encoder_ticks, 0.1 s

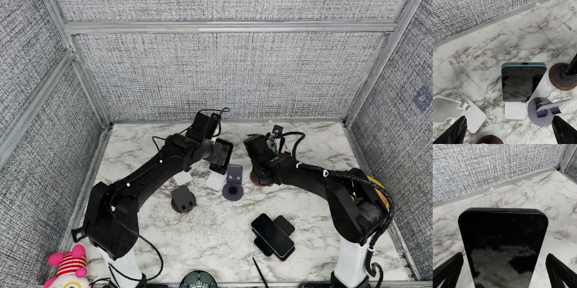R joints 33 108 72 -11 45 40, 459 -149 147, 80 -34 -50, -41 -91 -4, 92. L joints -31 101 86 -35 -8 -3, 420 75 207, 62 -22 -75, -40 -91 -6, 91. Camera -140 57 896, 64 0 -77, -1 -100 -1
2425,3281,2873,1928,2563,2505,92,1694,3192,3031,1652,1960,2011,91

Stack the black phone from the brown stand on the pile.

2415,3281,2872,1942,2544,2489,92,1694,3192,3031,1652,1960,2011,92
